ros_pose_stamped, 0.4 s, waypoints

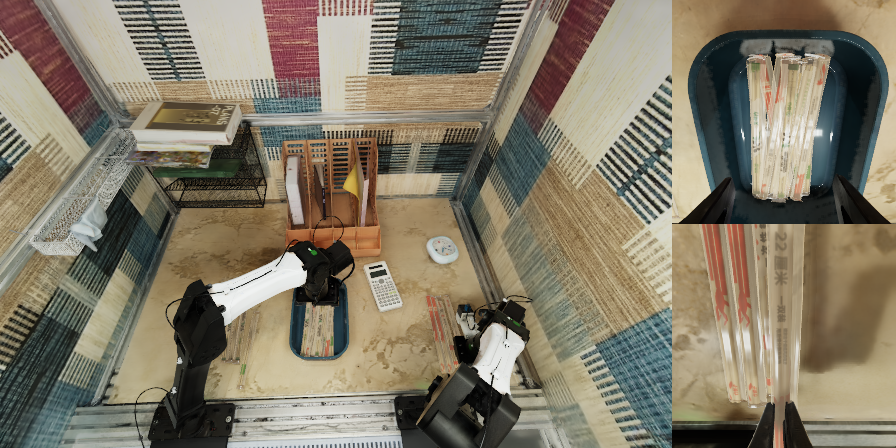R 119 -403 51, 9 3 -100, -2 -100 -3, 9. L 263 -12 114, 9 1 -100, -2 -100 -1, 69. Camera -112 -59 915, 63 -1 -77, -3 -100 -1
right_pose: {position: {x: 0.1191, y: -0.4027, z: 0.0514}, orientation: {x: -0.999, y: 0.009, z: -0.047, w: 0.014}}
right_gripper: {position: 0.0086}
left_pose: {position: {x: 0.2629, y: -0.0123, z: 0.1144}, orientation: {x: -0.999, y: 0.011, z: -0.046, w: 0.004}}
left_gripper: {position: 0.0693}

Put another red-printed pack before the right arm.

right_pose: {position: {x: 0.1314, y: -0.4100, z: 0.0345}, orientation: {x: -0.997, y: -0.007, z: -0.083, w: 0.006}}
right_gripper: {position: 0.0000}
left_gripper: {position: 0.0704}
